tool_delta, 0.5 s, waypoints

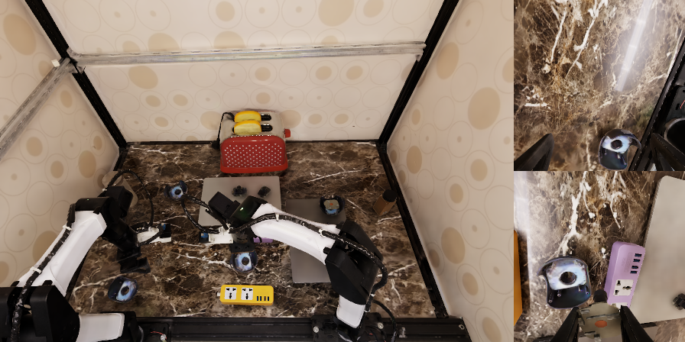R -81 786 341, -17 97 19, -10 -21 97, 38. L -353 780 295, 21 97 -8, 26 -14 -96, 92. Camera 903, -3 79 61, 100 3 0

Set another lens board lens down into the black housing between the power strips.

R489465516524482489489 L431527518502469538501
